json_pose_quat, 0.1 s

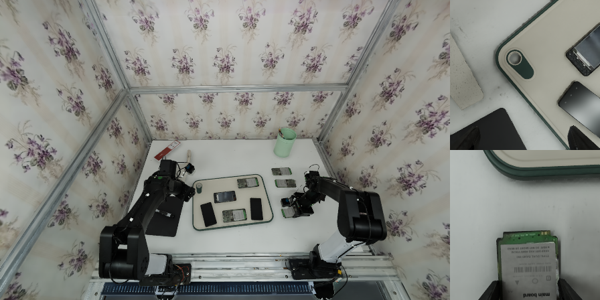R 242 -278 22, -3 36 -93, 100 8 0, 50. L 322 236 128, 40 -28 -87, -58 -81 0, 78. Camera -123 60 899, 67 -2 -75, -4 -100 -1
{"right": {"position": [0.242, -0.278, 0.022], "rotation": [0.134, -0.668, -0.722, -0.123], "gripper": 0.050}, "left": {"position": [0.322, 0.236, 0.128], "rotation": [0.075, 0.922, -0.296, 0.239], "gripper": 0.078}}

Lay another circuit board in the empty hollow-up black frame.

{"right": {"position": [0.243, -0.271, 0.077], "rotation": [0.133, -0.667, -0.722, -0.130], "gripper": 0.045}}
